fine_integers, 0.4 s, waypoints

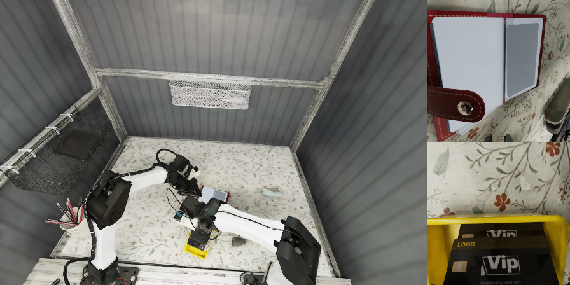R 151 -25 85, 6 18 -98, 95 -30 0, 84. L 332 1 62, -9 -70 -71, -17 -69 70, 9. Camera -78 -69 843, 70 1 -71, 5 -100 3
15134,-2481,8503,-24350,-17913,-2313,8437,33219,142,6228,23482,-2482,-195,901

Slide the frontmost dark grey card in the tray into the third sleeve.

16476,-3929,11525,-23942,-17788,-2970,8188,33219,141,6225,23479,-2505,-186,864
